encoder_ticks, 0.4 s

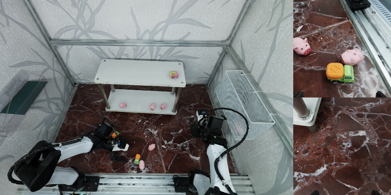R joints -17 55 37 -30 -16 -16, 278 -345 139, 69 6 -72, 8 -100 0, 53. L joints -30 80 28 -10 57 58, 140 52 72, -23 -85 -48, -97 25 1, 75. Camera -110 -52 894, 62 0 -78, 1 -100 0
1852,2673,2470,1704,1871,1867,53,1702,2963,2370,1931,2697,2708,75

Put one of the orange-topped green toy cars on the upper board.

1852,2673,2470,1704,1871,1867,53,1684,2976,2356,2018,2677,2651,76
